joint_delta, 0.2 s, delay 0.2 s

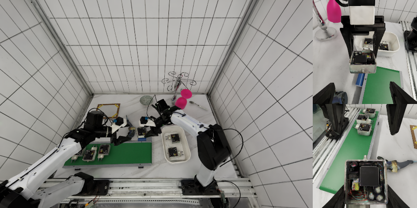R joints 30 103 77 -45 -52 -64, 265 3 166, -22 78 -59, 97 26 -2, 59. L joints -18 65 45 -25 47 36, 240 96 208, 22 -85 -48, -97 -25 1, 82. Camera -54 -65 800, 65 0 -76, 0 -100 0

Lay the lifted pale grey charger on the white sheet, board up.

R500500500500500500486 L428550463639444432501
